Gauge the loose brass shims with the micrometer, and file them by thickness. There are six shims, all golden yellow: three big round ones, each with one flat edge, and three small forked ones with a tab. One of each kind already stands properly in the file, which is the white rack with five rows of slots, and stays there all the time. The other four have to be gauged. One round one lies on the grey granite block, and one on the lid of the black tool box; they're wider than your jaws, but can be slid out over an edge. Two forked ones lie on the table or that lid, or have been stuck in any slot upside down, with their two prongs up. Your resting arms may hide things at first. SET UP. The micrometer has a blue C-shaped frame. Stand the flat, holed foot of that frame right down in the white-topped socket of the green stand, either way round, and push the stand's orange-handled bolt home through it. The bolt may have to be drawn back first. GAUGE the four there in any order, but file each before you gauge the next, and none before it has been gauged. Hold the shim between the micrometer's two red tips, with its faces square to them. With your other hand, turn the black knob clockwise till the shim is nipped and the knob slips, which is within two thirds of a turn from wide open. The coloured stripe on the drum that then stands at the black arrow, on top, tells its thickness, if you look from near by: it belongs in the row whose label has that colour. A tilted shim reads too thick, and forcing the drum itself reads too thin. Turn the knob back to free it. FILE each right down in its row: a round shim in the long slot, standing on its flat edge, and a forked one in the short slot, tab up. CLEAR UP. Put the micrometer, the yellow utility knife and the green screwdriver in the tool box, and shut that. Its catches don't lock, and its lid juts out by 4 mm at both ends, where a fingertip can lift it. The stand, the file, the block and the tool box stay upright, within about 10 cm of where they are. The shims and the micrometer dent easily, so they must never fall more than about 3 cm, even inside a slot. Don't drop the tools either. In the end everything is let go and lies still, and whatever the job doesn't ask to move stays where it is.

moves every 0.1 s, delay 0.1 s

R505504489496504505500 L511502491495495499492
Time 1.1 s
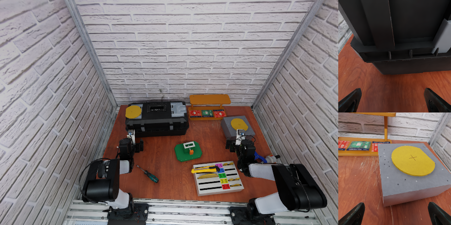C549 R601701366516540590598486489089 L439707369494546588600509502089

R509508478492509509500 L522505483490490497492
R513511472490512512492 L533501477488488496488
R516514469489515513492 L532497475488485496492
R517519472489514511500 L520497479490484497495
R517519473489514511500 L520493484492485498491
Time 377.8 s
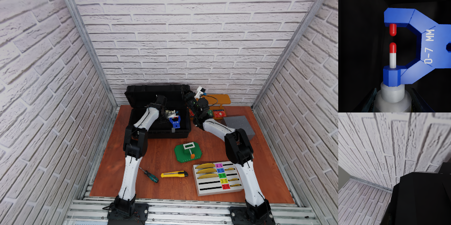C549 R518645424452469582499594534007 L491707409525588540514537408046

L500509490493500498490
L500507492495500499490
L501503495
L501500498
hold
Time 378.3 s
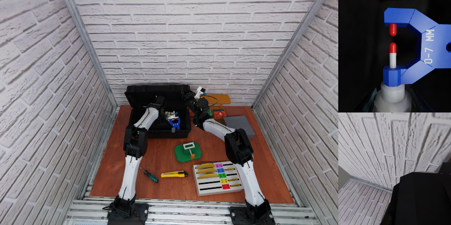C549 R518645424452469582499594534007 L491709407527590534515531406046

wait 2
L501504501
L501509501
L502513502
L502516502
L502519501
L502520500
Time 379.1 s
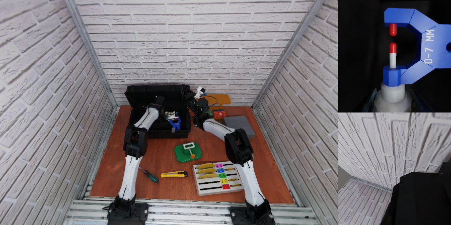C549 R518645424452469582499594534007 L491710408527589535515532407046

L502520500
L503517500
L503515500
L502513499
L501512499
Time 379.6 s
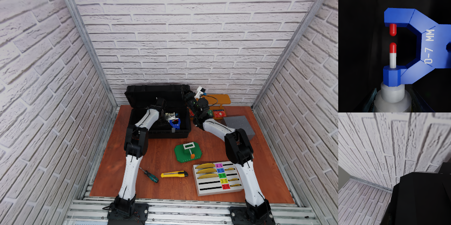C549 R518645424452469582499594534007 L491714408527590535515532407046

L501511499
L501510499
L501509499
L501509498
L501509498
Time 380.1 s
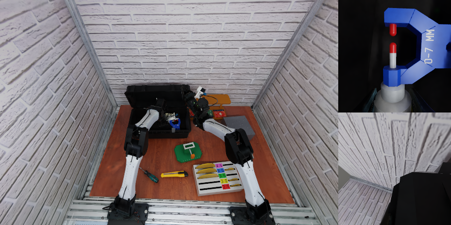C549 R518645424452469582499594534007 L491715408527589535515532407046

L500506499
L500503500
hold
hold
hold
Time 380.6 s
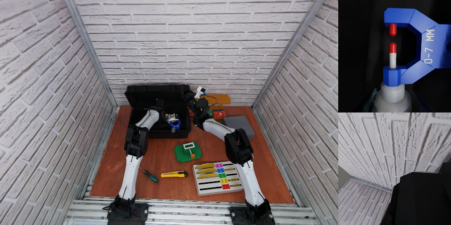C549 R518645424452469582499594534007 L491716408527590535516532406046

hold
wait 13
L499502500500500500506
L499503499
L499505500500500500509
L499507499
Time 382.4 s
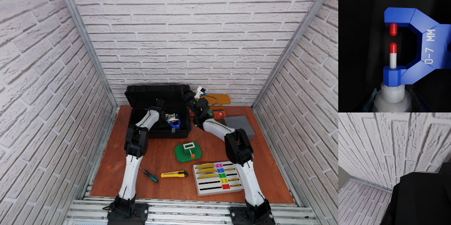C549 R518645424452469582499594534007 L491717408527589536516533407046

L499506498499501500514
L499505498
L500503498499501500496
L499503497498501500491
L499503496
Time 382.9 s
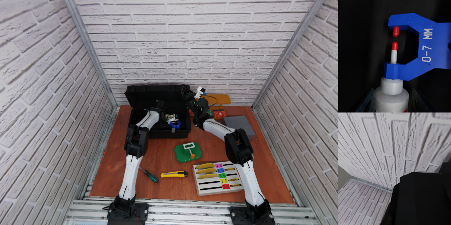C549 R518645424452469582499594534007 L491718409527589537516534407049

L499504495497501500500
L499504495497501500500
L499503495497501500500
L499503495497501500508
L499503495497501500507
L500502497
hold
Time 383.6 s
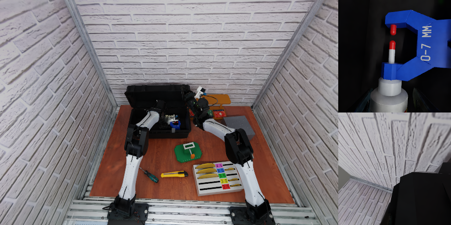C549 R518645424452469582499594534007 L491719408527590535516532407056

L502498500
L502497501
L502497501
L502497501
L501497502
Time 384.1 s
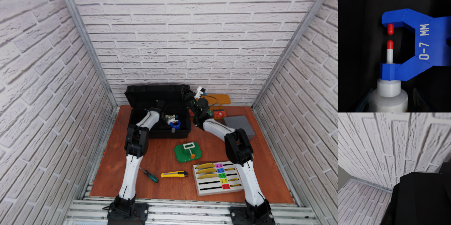C549 R518645424452469582499594534007 L491719407527590534516531406056

L501497502
L501497502
L501498502
L500498502
L500498502
L500498502
L500498502
L500498502
L500498502
L500498502
L500498502
L500498502
L500498502
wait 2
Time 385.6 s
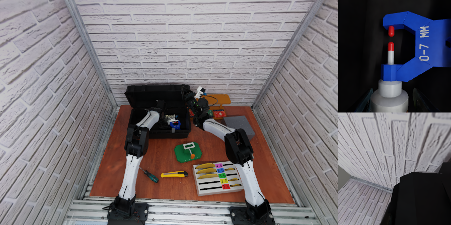C549 R518645424452469582499594534007 L491719408528590534515531406056

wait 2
L498494499
L498488498
L497479496
L496470493
L495461491
L494452490
L493443485504502502500
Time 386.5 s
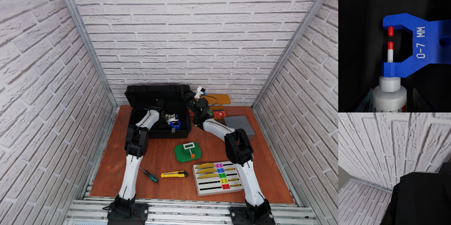C549 R518645424452469582499594534007 L491715406527591532515529406056

L491439480507503504500
L488439468505507506500
L485444458501509509500
L484452452499511510500
L483458446497512510500
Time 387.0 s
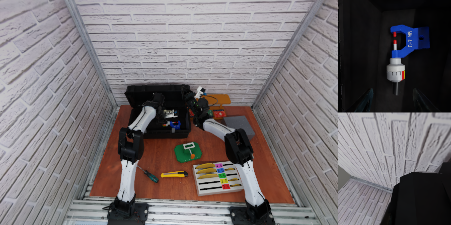C549 R518645424452469582499594534007 L488692399526589538506537407056

L484474441495513510500
L486484440495513510500
L489493443495512509500
L490502445494511509500
L490506448495510509500
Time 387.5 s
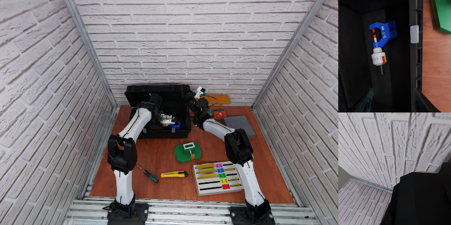C549 R518645424452469582499594534007 L484686381524593530489533406056

L489509447494510509500
L490505460496507507500
L491505461497507507500
L490508458496508507500
L489512450495509508500
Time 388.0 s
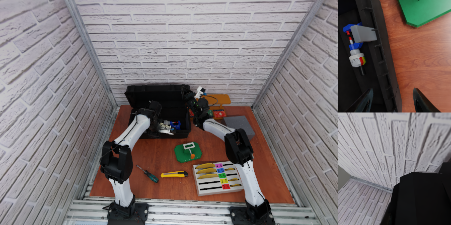C549 R518645424452469582499594534007 L481690366519596521478526406056

L491507460496507506500
L490507461497507506500
L490510459496507507500
L488515450495509508500
L490510459496507506500
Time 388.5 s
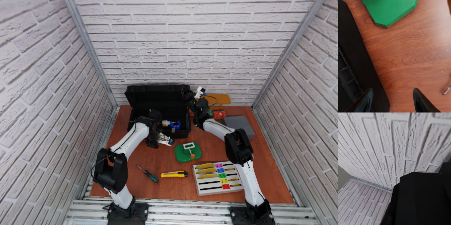C549 R518645424452469582499594534007 L479695351515598514467519407056

L489510460496507506500
L488511459496507507500
L488516451495509508500
L489512459496507507500
L488512460496507506500
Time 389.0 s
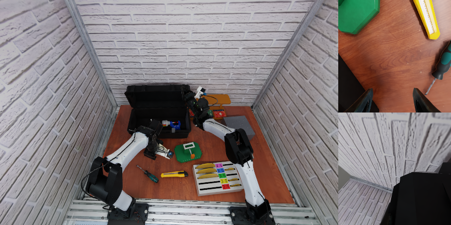C549 R518645424452469582499594534007 L477699339512599510458514410056

L487513459496507507500
L486517453494508507500
L488514460495506507500
L488512466496505506500
L489510469496505506500
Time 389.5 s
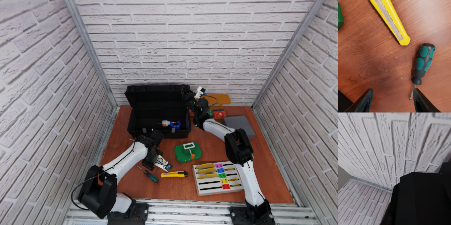C549 R518645424452469582499594534007 L475704326508600505450508414056

L488510470496504505500
L489509473496504505500
L489508476497503505500
L490507478497503505500
L490506480497503504500
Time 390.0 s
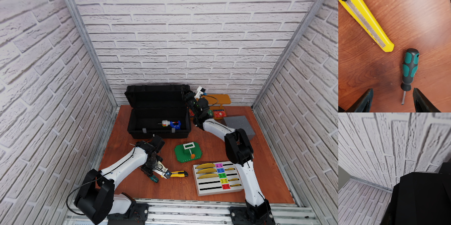C549 R518645424452469582499594534007 L475707319505600502445504417056

L489506481497502504500
L489506480497502504500
L490506480497502504500
L491505483498502504500
L491504486498501504500
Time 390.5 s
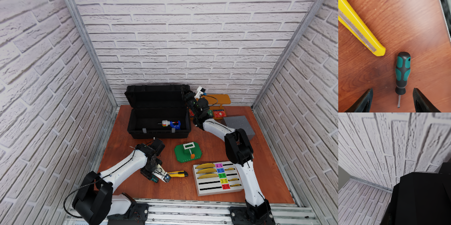C549 R518645424452469582499594534007 L474708316505600500443503418056

L490503488498500504500
L490503489498500503500
L490503489498500503500
L490503489498500503500
L491502491498500503500
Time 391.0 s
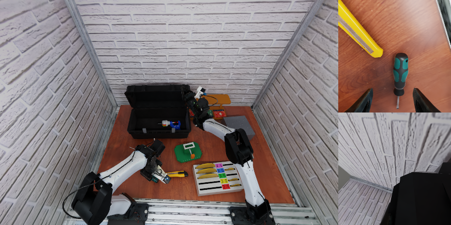C549 R518645424452469582499594534007 L474709315504600500443503418056

L494501493498500503500
L496501495
L497501496
L499500497
hold
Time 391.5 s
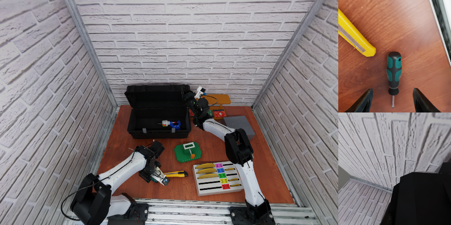C549 R518645424452469582499594534007 L472709313501600499443500418056

hold
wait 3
L501508501
L500516501
L500516502
L502517504
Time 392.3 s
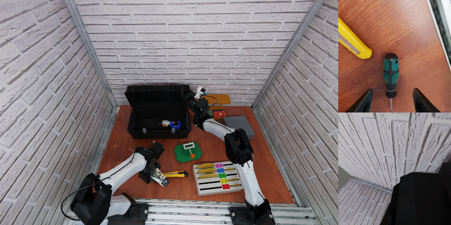C549 R518645424452469582499594534007 L471711312501600498442499418056

L503517506
L502519505501501499500
L502515504
L502512505
L503511506
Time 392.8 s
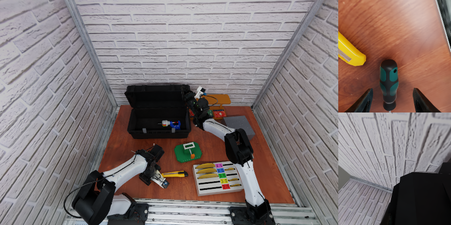C549 R518645424452469582499594534007 L471716312501600499442500419056

L502513504
L501514503
L501514503
L501512504
L501509504
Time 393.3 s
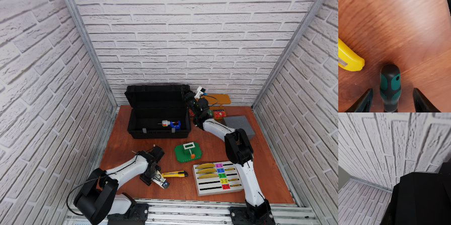C549 R518645424452469582499594534007 L471720312501600499442500419056

L501506504
L501505503
L500505502
L500504501
L500502500
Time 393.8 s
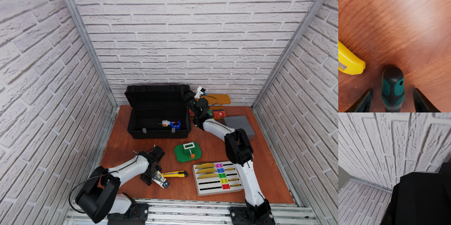C549 R518645424452469582499594534007 L472721313502600499441500419056

hold
hold
L500500500499500500460
L500500500499500500460
L500500500499500500462
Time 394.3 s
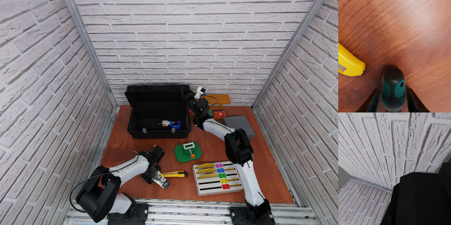C549 R518645424452469582499594534007 L472721313501600499441500419033

L500500500500500500472
L500500500500500500472
L500500500500500500472
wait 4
L500484501
L501468503
L502454513502497499490
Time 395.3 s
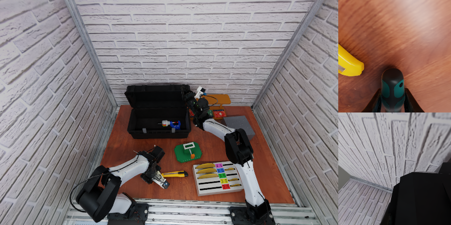C549 R518645424452469582499594534007 L471720313501600498441499420028

L503447523506495497490
L501449536510490496490
L500454545512486495490
L500457554515484495490
L501458560517482495490
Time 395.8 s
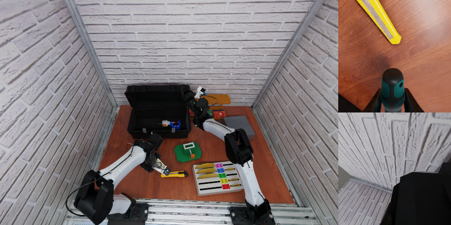C549 R518645424452469582499594534007 L473701328507599511451513414028

L502460562517481495490
L503459565519480494490
L503457567520479494490
L504455569521479493490
L503459565520480493490
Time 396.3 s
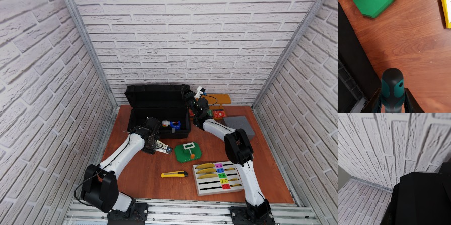C549 R518645424452469582499594534007 L474690348508596528469529410028

L502464559519481493490
L501469553518483494490
L500475553516486495490
L499479557516488495490
L499482554516490496490
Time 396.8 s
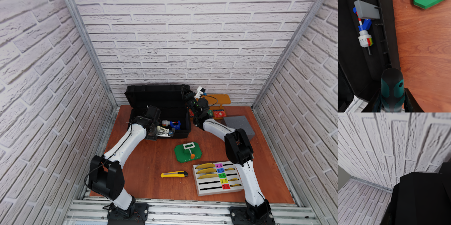C549 R518645424452469582499594534007 L475682368506590544487545411028

L498486554516491496490
L499487555516492496490
L499486554516493496490
L498487556517492496490
L499488557518493495490
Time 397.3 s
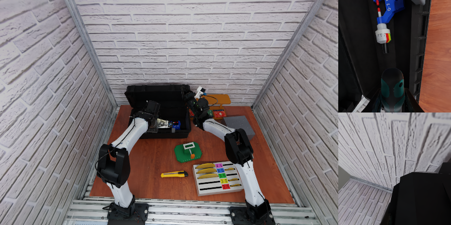C549 R518645424452469582499594534007 L474685382505586551493551414028

L500487552518493495490
L499493551515494496490
L498498549512495497490
L499493541511496497490
L499500538510497497490
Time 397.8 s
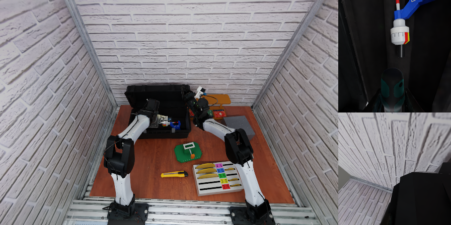C549 R518645424452469582499594534007 L472692398503582557499557418028

L499505537509498497490
L501499533509499497490
L501504536508499497490
L501506537508500497490
L503498534509500497490
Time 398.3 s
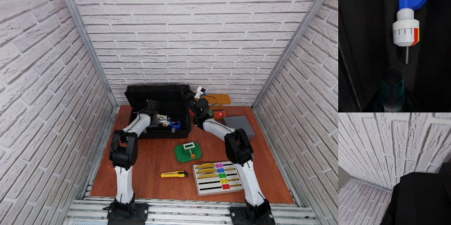C549 R518645424452469582499594534007 L470701405502583556500556417028

L502503531507500497490
L502504528504500498490
L503505528502500497490
L502509522498500498490
L501512513494500498490
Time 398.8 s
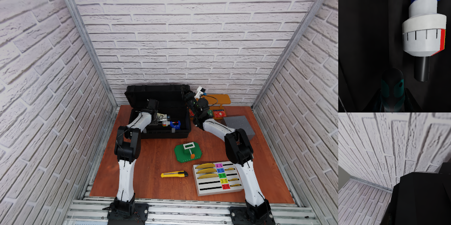C549 R518645424452469582499594534007 L470709413503584554501554416028

L502512509492500498490
L502512507492500498490
L502511505492500498490
L501509503493500498490
L501504503496500498490
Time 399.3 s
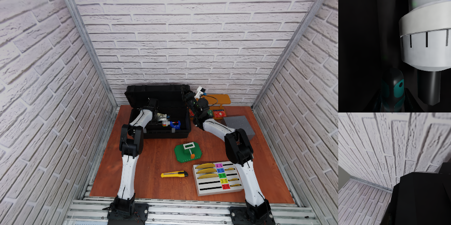C549 R518645424452469582499594534007 L469716415503590543501543410028

L502502503497500498490
L502501505498500498490
L503502507498499498490
L502501506
L502501505
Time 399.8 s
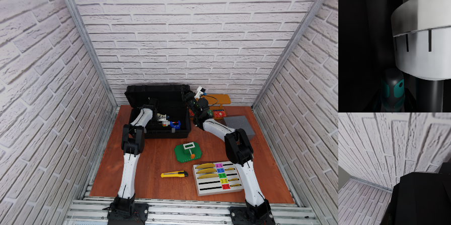C549 R518645424452469582499594534007 L469719414503593538501538407028

L502500505499500499490
L503499507
L503500507
L503500504
L503500504
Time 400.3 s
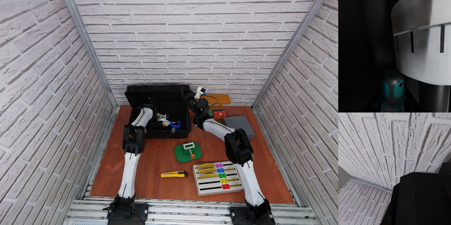C549 R518645424452469582499594534007 L469720415503593536501536407028

L503500504
L503500504
L503500504
L503500504
L503500503
L502500503
L502500502
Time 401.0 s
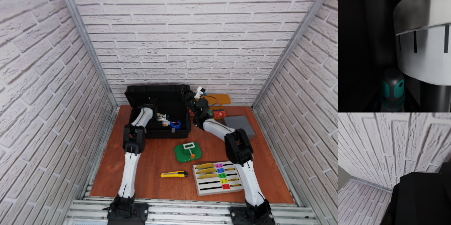C549 R518645424452469582499594534007 L469720415503593536501536407028

L502500502
L502500502
L502500502
L502500502
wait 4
L500500499499499499514
L500499499499499500513
L500498499499500500511
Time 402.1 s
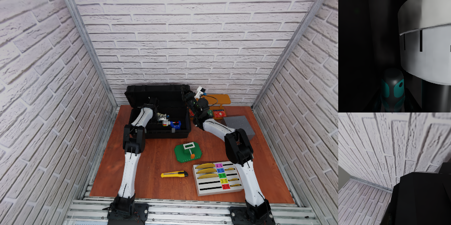C549 R518645424452469582499594534007 L469720416504593537501537407034

L499496498
L498496497
L499496497
L499496497
L499496497
L498497497
L499496497
L499497498
L499497498
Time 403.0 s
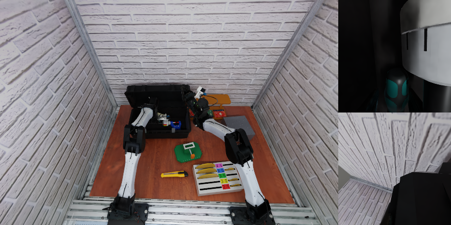C549 R518645424452469582499594534007 L470720416505593536502536407040

L498497499
L499496501
L499496501
L499497501
L499496502
L499497501
L499497501
L499497502
L500497501
L500497501
L499497501
L499497502
L499497501
L500497501
L500497501
L500498501
L500498501
L500491500504499500500
L501484499507499500500
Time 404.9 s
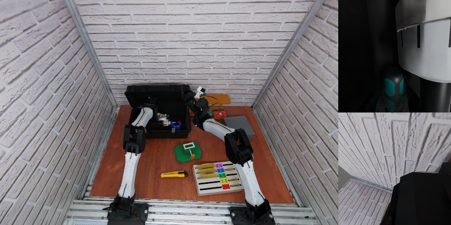C549 R518645424452469582499594534007 L469720416504593536502536407040

L501478499509500500500
L501472503512500499500
L503472506513500499500
L503475505512500500500
L505468499512500500500
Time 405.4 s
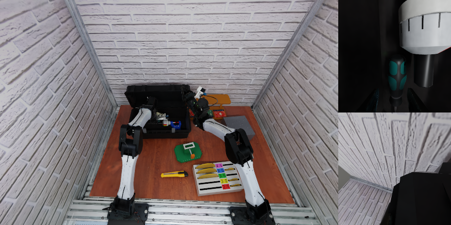C549 R518645424452469582499594534007 L468711414504589546502546411040

L508461491512500500500
L511462479505500499500
L514464473499499498500
L512477475495498497500
L514483462488497497506
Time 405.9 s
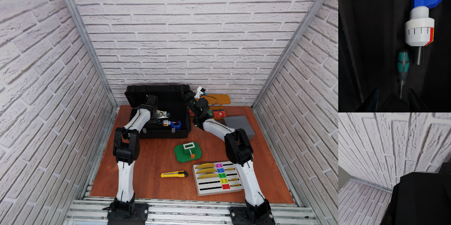C549 R518645424452469582499594534007 L471696407505585552501552415040

L516481451484497496506
L522472445486497494507
L526463445489498493500
L526471447491498492505
L524487448490498493500
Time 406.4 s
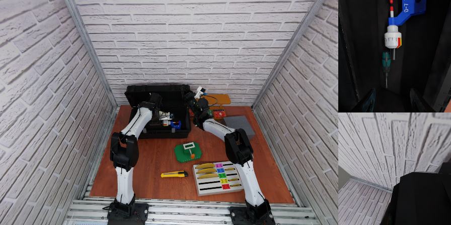C549 R518645424452469582499594534007 L478684391508590543504543410050

L520503452489497494500
L519515453487497495500
L520518454488497495500
L520517454489498495500
L521517454490498495506
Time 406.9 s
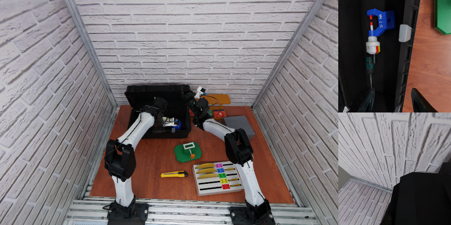C549 R518645424452469582499594534007 L485686373511594534506533406051

L520517456490498495506
L520519456490498495500
L516515470492498495500
L516516470492497495500
L517516469493497495500
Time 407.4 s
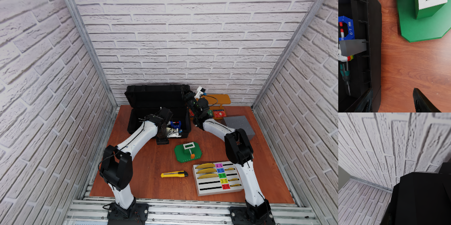C549 R518645424452469582499594534007 L490690359513596525507525403057

L519520460491498495500
L516515468493498496500
L517515470493498495500
L517517469492497495500
L519521461491498495500
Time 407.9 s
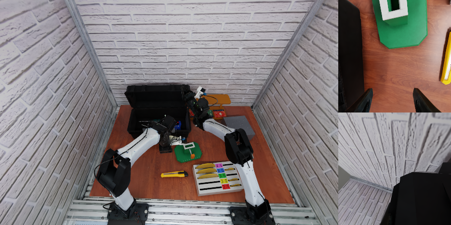C549 R518645424452469582499594534007 L495696346516597519507518402057

L516516469492498496500
L516515469492498496500
L517515468492497495500
L517519461491498496500
L515516467491498496500
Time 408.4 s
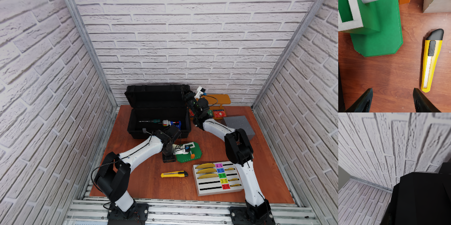C549 R518645424452469582499594534007 L501702333519598512507510401057

L511514473492498497500
L508512477494499498500
L506512476494500500500
L506511477494501500500
L505510481494500500500
